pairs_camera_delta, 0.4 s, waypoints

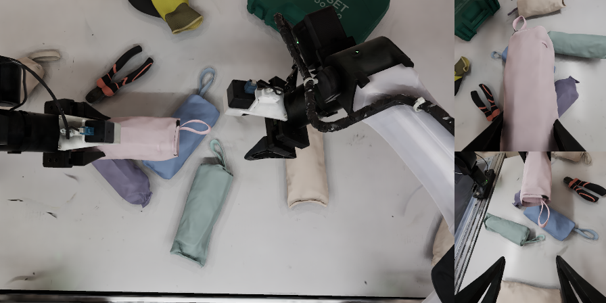R 37 -31 627, -69 34 64, -7 -91 41, 77. L -207 -24 641, 61 3 79, -1 100 -3, 50. Camera 737, 0 -21 -98

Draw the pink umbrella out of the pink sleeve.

R: grip=-1 | L: position x=+2 y=-1 z=-1 rotation rx=+0.4 ry=+0.8 rz=-0.3 grip=-40
